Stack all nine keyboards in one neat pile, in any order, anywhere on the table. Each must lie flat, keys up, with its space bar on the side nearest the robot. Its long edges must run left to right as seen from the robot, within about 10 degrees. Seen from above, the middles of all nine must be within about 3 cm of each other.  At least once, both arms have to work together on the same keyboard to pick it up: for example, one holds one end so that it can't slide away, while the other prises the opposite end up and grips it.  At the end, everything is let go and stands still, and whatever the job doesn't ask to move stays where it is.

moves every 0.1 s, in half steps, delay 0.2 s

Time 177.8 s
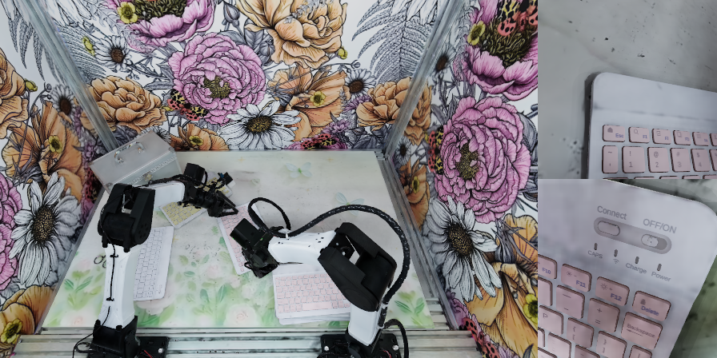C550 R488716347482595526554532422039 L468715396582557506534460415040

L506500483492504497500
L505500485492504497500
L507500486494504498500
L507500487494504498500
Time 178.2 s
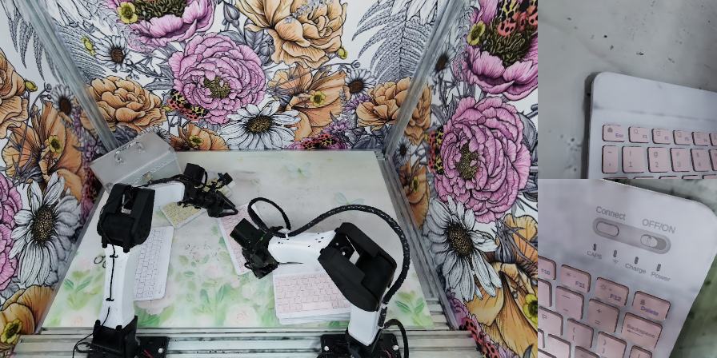C550 R488716347482595526554532422039 L468715396582557505534460415041

R499502504 L507500487494504498500
R499502504 L507500487495504496500
R499502504 L507500487495504496500
R499502504 L507500487495504496500
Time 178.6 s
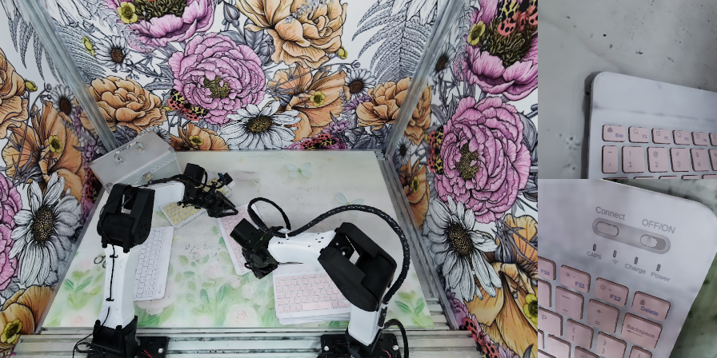C550 R488716347482595526554531422039 L468715396582558505534459415041

R499502504 L507500487495504496500
R499502504 L507500487495504496500
R499502504 L507500487495504496500
R499502504 L507500487495504496500
R499502504 L507500486493504495500
R499504504 L509502482491506495500
R498502506 L509502482487506495500
R497502508 L509502480483508494500
R492498516507502505500 L511500481486508493500
R486492527512502508500 L512498485488508492500
R481482536516502510500 L515492488493508489500
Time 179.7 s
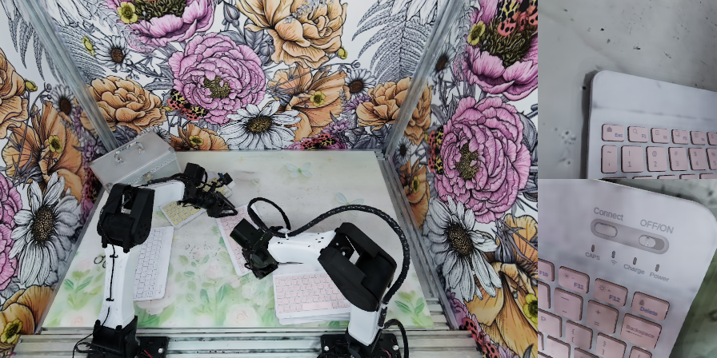C550 R488717346483595524555530422039 L468715395581559503535456417041

R474472542519504513500 L516486491494508487500
R468458548522504516500 L519474488495510483500
R463442555526504518500 L524460485496510482500
R470406555524504515500 L525426477490512481500
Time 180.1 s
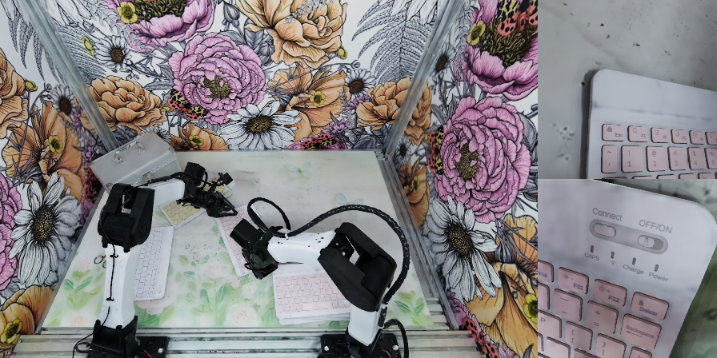C550 R488717346483596524555529422039 L467715394580560502535455418041

R474368554525504513500 L526392469485512482500
R466370560527504518500 L525394477492510482500
R454380569534504525500 L524404492502510477500
R446372574539502533500 L527392508511508476500
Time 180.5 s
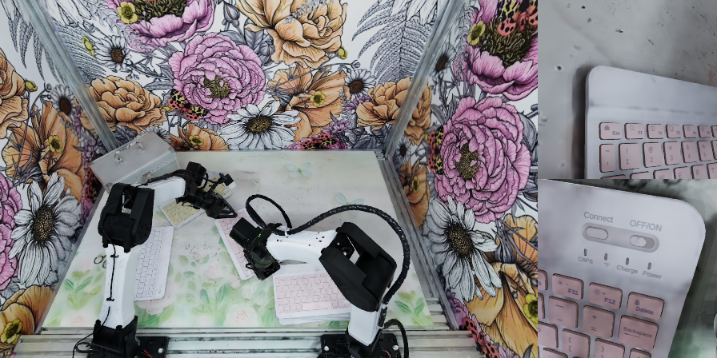C550 R492713343491598518556520420039 L467712390579561494536447423041

R442382579541502534500 L528404512513508475500
R437386581542502536500 L528410516517506476500
R439396580542502536500 L526418516517506476500
R434376583544500537500 L528398523521506476500
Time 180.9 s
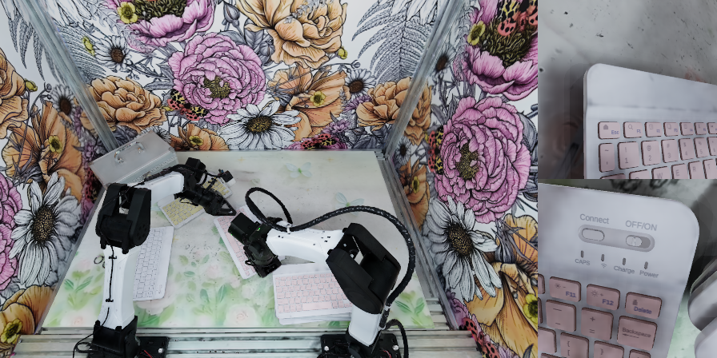C550 R492709342492598517557519420039 L467708389579561493536445425041

R434378583544500537500 L528400523521506476500
R434380583544500537500 L528402523521506476500
R437392581544500537500 L527412520521506476500
R448394575545490540500 L535416515521500476500
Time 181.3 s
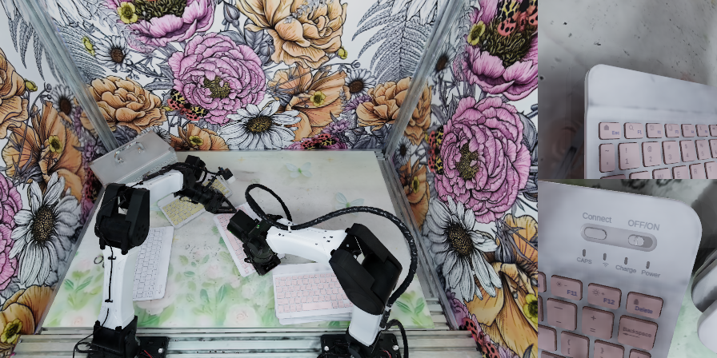C550 R491706343491598517557519420039 L468705390579561494536446424041

R455392571547480542500 L545416512526492475500
R482390555545468540500 L554410496528482476500
R501394545543460539500 L560406487529476479500
R487402553544466537500 L556408499529482479500
